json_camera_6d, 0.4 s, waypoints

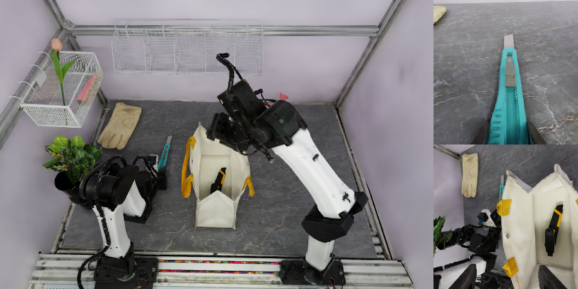R 5 -24 688, -44 7 90, 85 37 38, 59. L -234 100 1026, 11 -53 84, 99 11 -7, 34. Camera 921, 0 -55 -83
{"right": {"position": [0.005, -0.024, 0.688], "rotation": [0.304, -0.926, 0.224, 0.846, 0.371, 0.384], "gripper": 0.059}, "left": {"position": [-0.234, 0.100, 1.026], "rotation": [0.055, -0.843, -0.536, 0.992, 0.107, -0.066], "gripper": 0.034}}

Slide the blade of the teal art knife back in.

{"right": {"position": [0.010, -0.041, 0.681], "rotation": [0.323, -0.929, 0.179, 0.817, 0.369, 0.443], "gripper": 0.066}, "left": {"position": [-0.231, 0.076, 0.986], "rotation": [0.038, -0.855, -0.517, 0.987, 0.112, -0.112], "gripper": 0.000}}
